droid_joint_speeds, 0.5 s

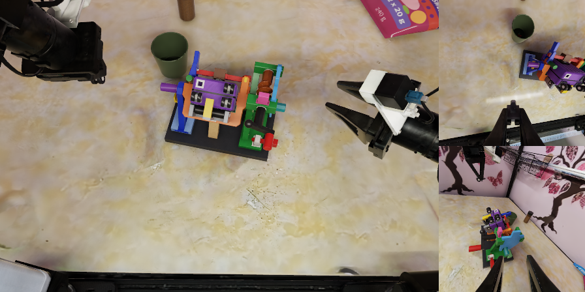R joints 3 53 37 -3 -50 -34, 279 -161 254, 57 79 -22, 81 -50 32, 33. L joints -14 92 104 -82 5 -12, 325 209 262, 31 -16 -94, -6 -99 15, 16. Camera -2 12 712, 41 1 -91, 1 -100 -1

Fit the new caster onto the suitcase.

[0.68, 0.35, 0.02, 0.72, 0.86, -0.31, 0.61, -0.25, 0.36, 0.15, 0.48, 0.44, -1.09, 1.00]
